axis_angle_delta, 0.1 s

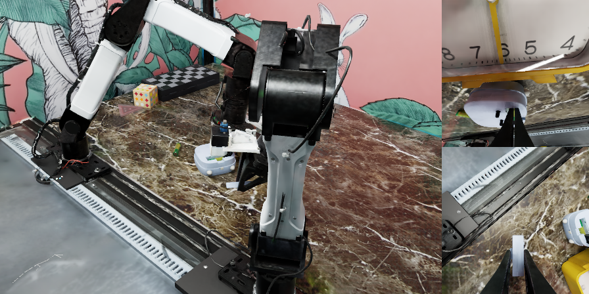R 123 -129 88, -32 40 -86, 67 74 10, 19. L 231 14 48, -14 7 -99, -41 -91 -1, 2. Camera -406 -567 579, 62 59 -51, 69 -73 0

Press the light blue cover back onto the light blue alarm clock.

right gripper: 1.7
left position: -0.3 0.3 -0.1; rotation: 0.53 0.74 -0.41 1.2; gripper: 1.7
